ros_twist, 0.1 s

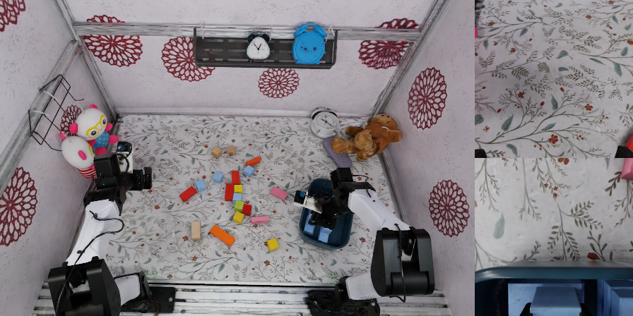R 252 -234 62, 9 35 -93, 94 -34 -3, 29. L 356 355 172, 76 -1 -65, -1 -100 0, 89. Camera -146 18 981, 57 1 -82, 2 -100 1

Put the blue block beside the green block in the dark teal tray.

right_twist: {linear: {x: 0.000, y: 0.000, z: 0.000}, angular: {x: 0.00, y: 0.00, z: 0.00}}
right_gripper: {position: 0.023}
left_twist: {linear: {x: 0.000, y: 0.000, z: 0.000}, angular: {x: 0.00, y: 0.00, z: 0.00}}
left_gripper: {position: 0.089}
